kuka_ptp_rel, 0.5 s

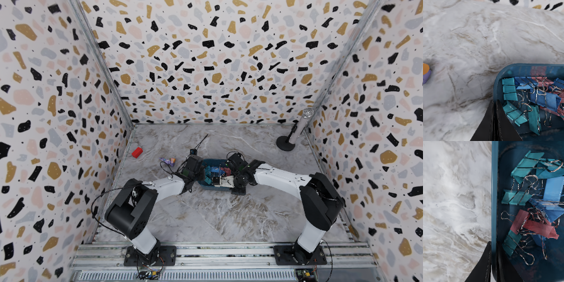R joints 42 102 69 -41 -4 -45, 270 -44 57, 15 21 -97, 99 -6 14, 6. L joints -31 94 46 1 -11 -25, 368 124 65, 68 -18 -71, -7 -98 17, 6. Camera -123 74 891, 64 -2 -77, -1 -100 2

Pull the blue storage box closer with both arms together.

R: PTP_REL {A1 3.66, A2 -0.48, A3 -0.85, A4 0.34, A5 0.62, A6 1.26}
R: GRIP(2.3)
L: PTP_REL {A1 -0.33, A2 -5.97, A3 -5.79, A4 -0.82, A5 -1.61, A6 -1.79}
L: GRIP(3.8)
